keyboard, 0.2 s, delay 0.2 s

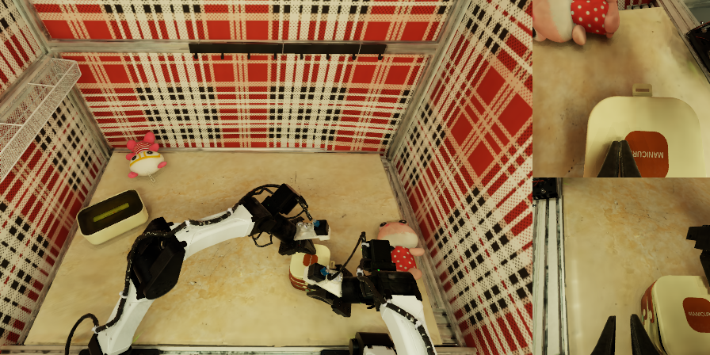R 122 749 263, -74 64 20, 23 -4 97, 13. L 134 775 385, 72 67 -19, -23 -3 -97, 0. Camera 883, 1 76 64, 100 -1 0

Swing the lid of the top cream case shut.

R> s1 x1 L> f1
